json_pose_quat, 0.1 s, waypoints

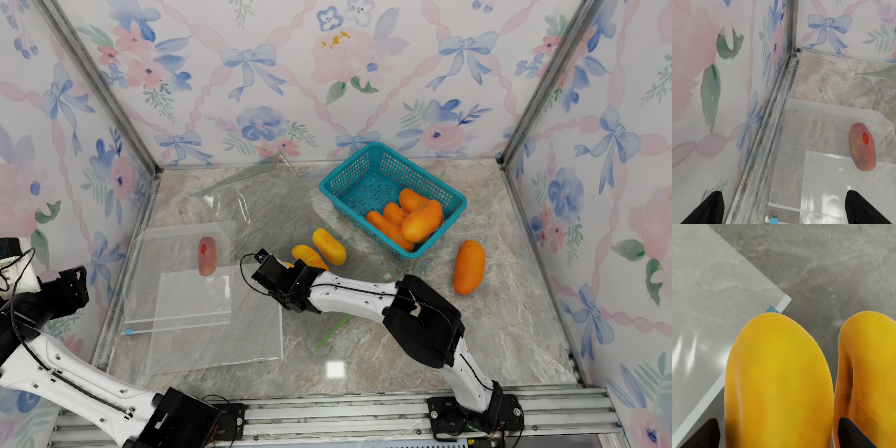R 317 106 45, 56 16 -81, 64 -70 30, 66. L 210 494 318, 82 20 -54, 25 -97 1, 74. Camera -85 -2 918, 55 -1 -84, -3 -100 -1
{"right": {"position": [0.317, 0.106, 0.045], "rotation": [0.041, 0.871, 0.384, 0.303], "gripper": 0.066}, "left": {"position": [0.210, 0.494, 0.318], "rotation": [0.055, -0.869, -0.113, -0.478], "gripper": 0.074}}

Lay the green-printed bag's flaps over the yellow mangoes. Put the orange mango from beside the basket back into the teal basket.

{"right": {"position": [0.307, 0.103, 0.075], "rotation": [0.045, 0.870, 0.379, 0.312]}, "left": {"rotation": [0.057, -0.871, -0.111, -0.476], "gripper": 0.075}}
